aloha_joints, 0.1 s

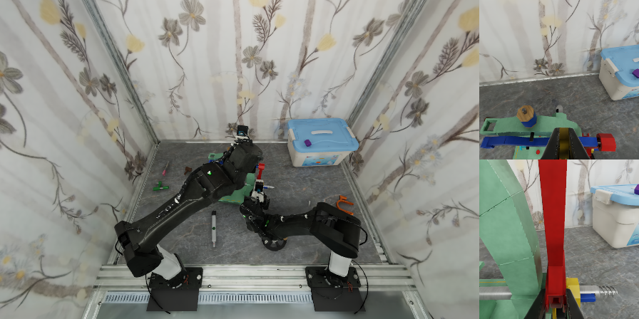R joints 63 106 49 36 69 22, 321 -22 150, 98 -14 -13, -14 -99 -2, 18. L joints -53 87 100 -45 -40 -22, 323 47 390, 91 -14 -40, -16 -99 0, 10. Camera -126 60 897, 63 0 -78, 0 -100 0
[-0.933, 1.513, 1.741, -0.782, -0.693, -0.387, 0.10, 1.104, 1.855, 0.851, 0.631, 1.209, 0.376, 0.19]

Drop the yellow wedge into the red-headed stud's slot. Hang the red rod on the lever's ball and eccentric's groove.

[-0.933, 1.513, 1.741, -0.782, -0.693, -0.387, 0.00, 1.097, 1.857, 0.828, 0.648, 1.203, 0.359, 0.04]
